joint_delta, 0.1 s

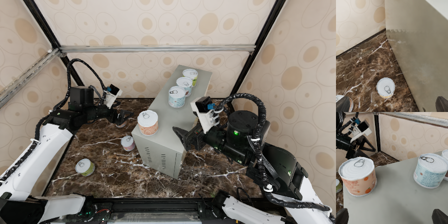R joints 44 52 84 -48 4 -1, 203 -126 442, 72 63 -28, 66 -75 1, 97. L joints -14 77 81 -38 27 15, 366 137 323, 60 -61 -52, -69 -72 4, 97. Camera -57 -59 799, 64 -1 -77, -2 -100 0

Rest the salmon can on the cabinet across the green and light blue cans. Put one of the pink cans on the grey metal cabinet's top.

R519514510509508511501 L511478425519487519501
